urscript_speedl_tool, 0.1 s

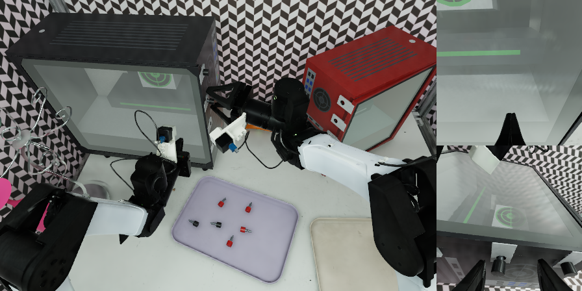R -44 436 491, -89 -5 45, -5 -98 -20, 56. L -147 574 476, 21 12 97, 98 0 -21, 0. Camera 725, -6 78 62, 100 8 0

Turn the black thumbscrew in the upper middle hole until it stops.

speedl(in_tool([-0.008, 0.005, 0.010, -0.17, 0.62, -0.38]), a=5) # right
rq_move(102) # right
speedl(in_tool([0.000, 0.000, 0.000, 0.00, 0.00, 0.00]), a=5) # left
rq_move(255) # left
